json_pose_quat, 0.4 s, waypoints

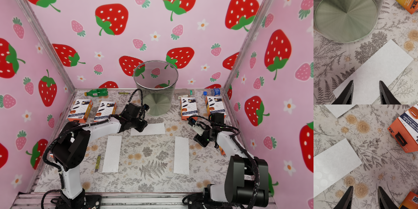R 308 -286 85, 42 29 -86, 73 -67 12, 41. L 407 21 75, 49 -39 -78, -63 -78 -1, 42. Camera -116 -57 885, 63 0 -77, -1 -100 0
{"right": {"position": [0.308, -0.286, 0.085], "rotation": [0.048, -0.877, -0.401, -0.261], "gripper": 0.041}, "left": {"position": [0.407, 0.021, 0.075], "rotation": [0.106, 0.890, -0.315, 0.313], "gripper": 0.042}}

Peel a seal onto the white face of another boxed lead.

{"right": {"position": [0.189, -0.225, 0.063], "rotation": [0.041, -0.823, -0.526, -0.209]}, "left": {"position": [0.351, -0.112, 0.060], "rotation": [0.153, 0.785, -0.561, 0.215]}}
